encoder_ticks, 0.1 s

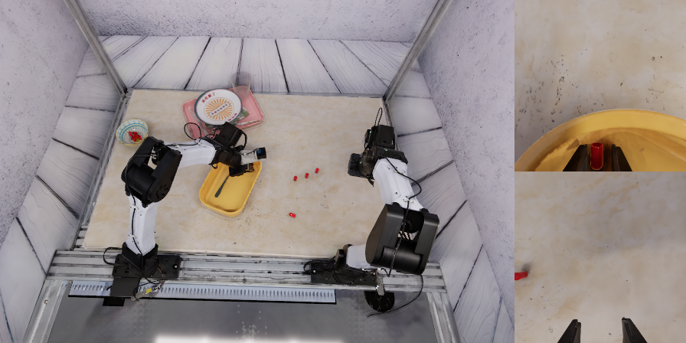R joints -11 80 55 -40 0 -1, 316 -367 121, 41 -8 -91, -18 -98 0, 30. L joints -33 121 74 -14 22 47, 366 -2 21, 18 -55 -82, -98 -13 -13, 16. Camera -165 -37 951, 48 1 -87, 3 -100 1
1925,2960,2671,1590,2053,2034,30,1676,3422,2887,1883,2299,2580,16

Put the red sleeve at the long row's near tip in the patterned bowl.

1925,2960,2671,1590,2053,2034,30,1687,3448,2927,1833,2328,2566,15
